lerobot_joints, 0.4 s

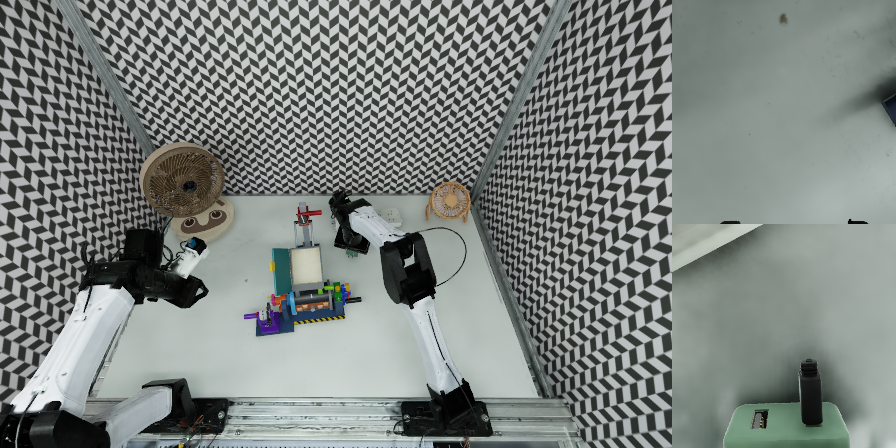R joints 25 141 121 -58 10 43, 483 -107 22, 23 -8 -97, -31 -95 1, 61. L joints 4 63 57 -61 11 27, 245 292 184, 39 -17 -90, -41 -91 0, 38. Camera -114 -60 871, 64 1 -77, 1 -100 -1
{"right_j1.pos": 25.1, "right_j2.pos": 141.1, "right_j3.pos": 120.5, "right_j4.pos": -58.1, "right_j5.pos": 9.8, "right_j6.pos": 42.7, "right_grip.pos": 66, "left_j1.pos": 4.4, "left_j2.pos": 62.8, "left_j3.pos": 56.5, "left_j4.pos": -60.9, "left_j5.pos": 11.2, "left_j6.pos": 26.6, "left_grip.pos": 41}

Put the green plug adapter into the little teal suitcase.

{"right_j1.pos": 25.1, "right_j2.pos": 141.0, "right_j3.pos": 121.1, "right_j4.pos": -58.4, "right_j5.pos": 9.5, "right_j6.pos": 42.9, "right_grip.pos": 66, "left_j1.pos": 4.4, "left_j2.pos": 62.8, "left_j3.pos": 56.5, "left_j4.pos": -60.9, "left_j5.pos": 11.2, "left_j6.pos": 26.6, "left_grip.pos": 42}
